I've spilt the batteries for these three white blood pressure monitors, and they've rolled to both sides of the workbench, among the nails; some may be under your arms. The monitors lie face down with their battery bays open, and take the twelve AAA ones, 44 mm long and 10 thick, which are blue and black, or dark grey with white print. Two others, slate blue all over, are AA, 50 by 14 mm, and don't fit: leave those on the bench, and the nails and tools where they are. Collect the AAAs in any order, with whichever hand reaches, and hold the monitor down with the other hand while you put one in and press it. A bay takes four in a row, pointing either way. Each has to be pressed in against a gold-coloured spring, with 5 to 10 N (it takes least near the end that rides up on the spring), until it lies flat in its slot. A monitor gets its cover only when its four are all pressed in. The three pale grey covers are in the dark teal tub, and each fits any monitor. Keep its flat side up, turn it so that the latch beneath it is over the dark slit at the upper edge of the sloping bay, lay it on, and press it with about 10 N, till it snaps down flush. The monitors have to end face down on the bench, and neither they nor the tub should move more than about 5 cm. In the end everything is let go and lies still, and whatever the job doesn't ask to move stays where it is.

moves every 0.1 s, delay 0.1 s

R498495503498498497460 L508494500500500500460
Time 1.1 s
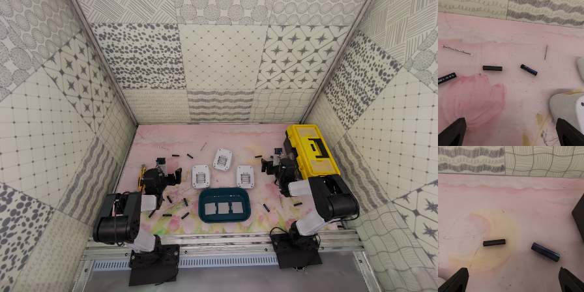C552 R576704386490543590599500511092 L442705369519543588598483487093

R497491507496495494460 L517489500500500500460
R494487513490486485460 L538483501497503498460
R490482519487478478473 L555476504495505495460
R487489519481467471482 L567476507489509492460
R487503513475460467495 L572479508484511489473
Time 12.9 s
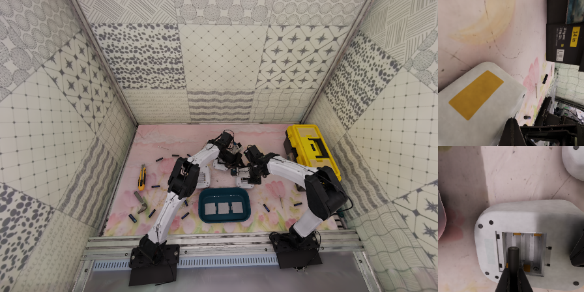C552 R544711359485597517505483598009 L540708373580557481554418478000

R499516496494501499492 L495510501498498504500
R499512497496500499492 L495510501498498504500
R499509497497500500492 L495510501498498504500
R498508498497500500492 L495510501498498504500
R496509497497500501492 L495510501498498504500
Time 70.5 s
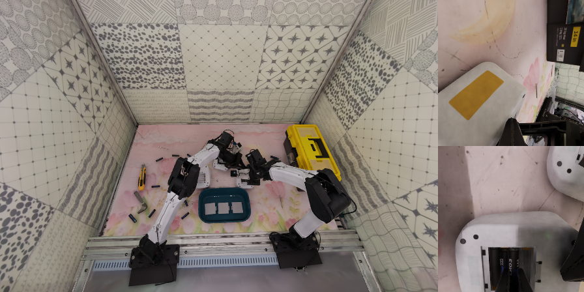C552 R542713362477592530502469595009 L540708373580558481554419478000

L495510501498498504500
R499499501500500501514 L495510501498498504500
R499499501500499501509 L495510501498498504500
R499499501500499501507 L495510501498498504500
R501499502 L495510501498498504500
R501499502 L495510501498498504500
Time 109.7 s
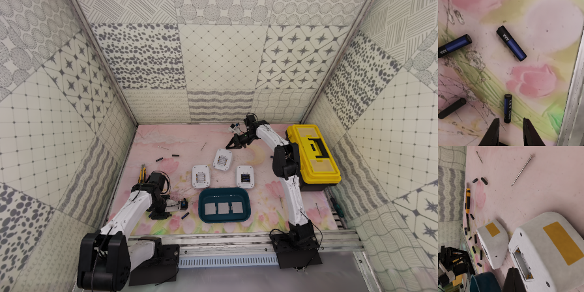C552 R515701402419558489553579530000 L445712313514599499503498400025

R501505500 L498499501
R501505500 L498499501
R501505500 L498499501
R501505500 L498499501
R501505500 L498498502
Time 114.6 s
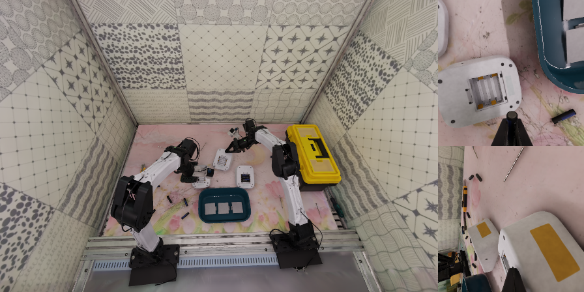C552 R515709400418555488550581531000 L478699354529596505486510401009

R503509500499501497500 L561492552502513483492
R503509500499501497500 L562497552502512484492
R503509500499501496500 L558511546501510487492
R504509500499501496500 L553521538499508490492
R504509500499501496500 L542527525498506493492
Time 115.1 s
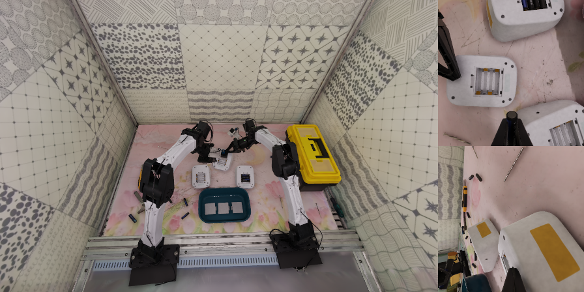C552 R515709400418555488550581531000 L500696379546589507476520405009

R503509500499501497500 L533529519497504495492
R503509500499501497500 L520526508496502497492
R504509500499501496500 L512523503496501498492
R504509500499501496500 L507519498495501499492
R503509500499501497500 L506518498496501499492
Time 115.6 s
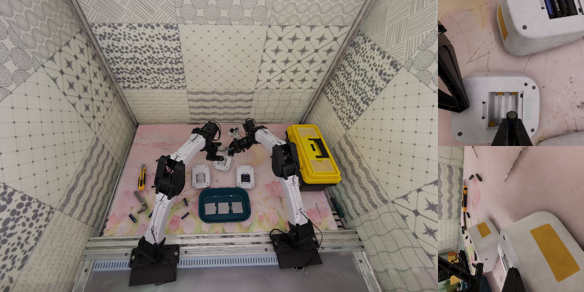C552 R515709400418555488550581531000 L508704385548588504473519406009

R503509500499501497500 L506516498496501498492
R504509500499501496500 L506514498497501498492
R503509500499501496500 L506512498497501498492
R503509500499501497500 L506512498497501498492
R504509500499501497500 L506512498497501498492
R504509500499501497500 L506512498497501498492
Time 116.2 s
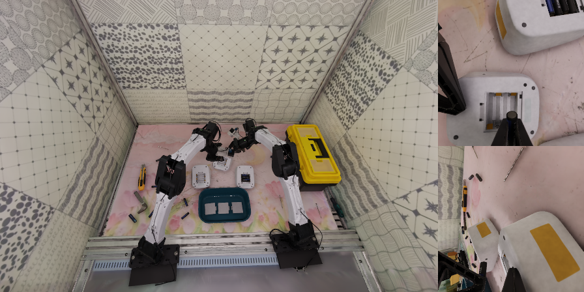C552 R515709400418555488550581531000 L508705385548588503473518405009

R503509500499501497500 L506510498498501498492
R503509500499501497500 L505505500
R504509500499501497500 L504500501
R504509500499501497500 L502499501
R504509500499501497500
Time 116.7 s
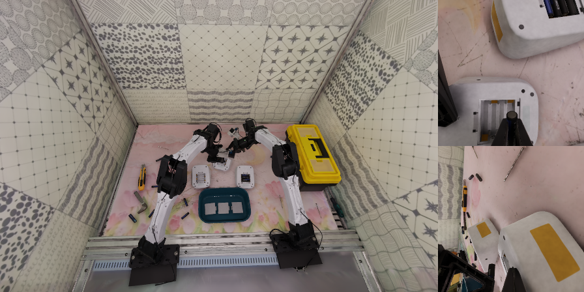C552 R515709400418555488550581531000 L510708384549587501473516405009

R504509500499501497500
R503509500499501497500
R503509500499501497500
R503509500499501497500
R504509500499501497500
R504509500499501497500
R503509500499501497500 L499507501502504501492
R503509500499501497500 L500511503504507501492
R503509500499501497500 L500514504505509502492
R503509500499501497500 L499516502504507502492
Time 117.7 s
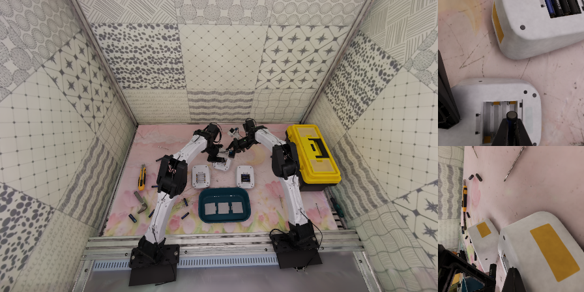C552 R515709400418555488550581532000 L510709385549587501470518406009

R504509500499501497500 L499514501502505502492
R504509500499501497500 L499511501501503502492
R503509500499501497500 L498510500500503502492
R503509500499501497500 L498509500
R504509500499501497500 L498505501
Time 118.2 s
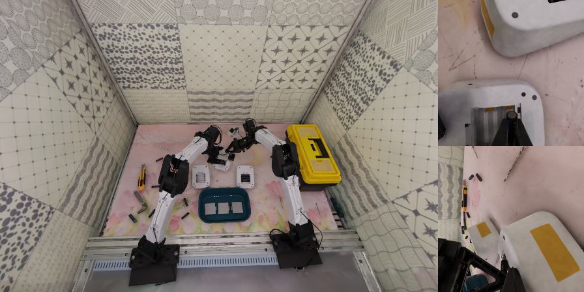C552 R515709400418555488550581532000 L510714385549587499466518408009

R504509500499501497500 L498501501
R503509500499501497500 L496501501501501503492
R503509500499501497500 L495501502502500503492
R504509500499501497500 L495501502502500503492
R504509500499501496500 L495500502501500503492
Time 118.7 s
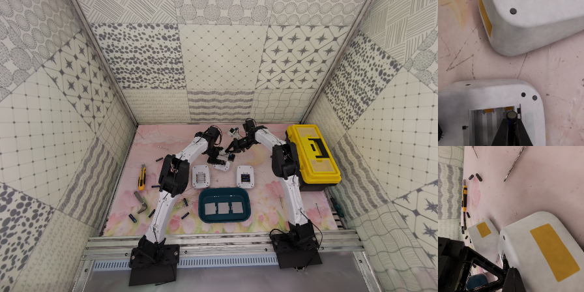C552 R515709400418555488550581532000 L510714385548588499465518408009

R503509500499501497500 L496500501501500503492
R503509500499501497500 L496500501
R504509500499501497500 L496500501
R504509500499501497500 L496500501
R503509500499501497500 L497500501
R504509500499501497500 L498499501
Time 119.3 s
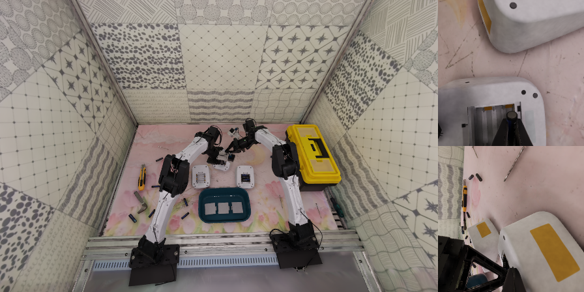C552 R515709400418555488550581532000 L510715385547588500465518408009

R503509500499501497500 L499499501
R503509500499501497500
R504509500499501497500
R504509500499501496500
R503509500499501497500
R503509500499501497500 L499501500500500500514
R504509500499501496500 L500501500500500500509
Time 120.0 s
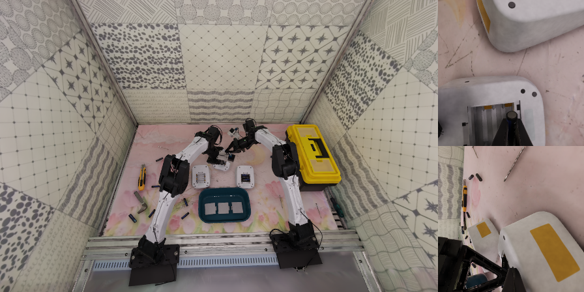C552 R515709400418555488550581532000 L509714385546589500465518408010

R504509500499501497500 L500500500500500500507
R504509500499501497500
R503509500499501497500
R503509500499501496500
R504509500499501497500
R504509500499501497500 L501489501502500498500
R503509500499501497500 L502478502504500497500
R503509500499501496500 L502470503506500496500
R504509500499501497500 L503462504508500496500
R503509500499501497500 L505463503508498501500
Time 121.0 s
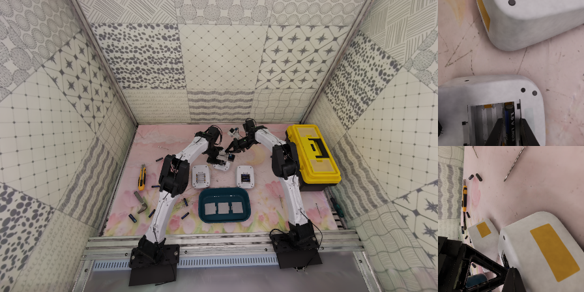C552 R515709400418555488550581532000 L509714385545589501465519408018

R504509500499501496500 L507468502508495507500
R504509500499501497500 L508476501508492512500
R504509500499501497500 L509482499507490515500
R504509500499501497500 L505487498506489517500
R503509500499501496500 L501491500505487519500
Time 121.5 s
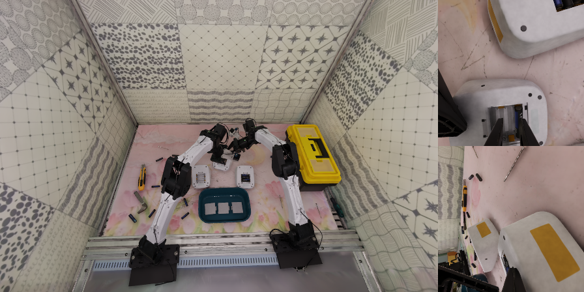C552 R515709400418555488550581532000 L513707385536593509465523409018

R503509500499501497500 L495503501502489515500
R504509500499501497500 L491516499498491512500
R503509500499501497500 L488518497496494508500
R503509500499501497500 L491514499497495505500
R503509500499501497500 L494508501499496503500
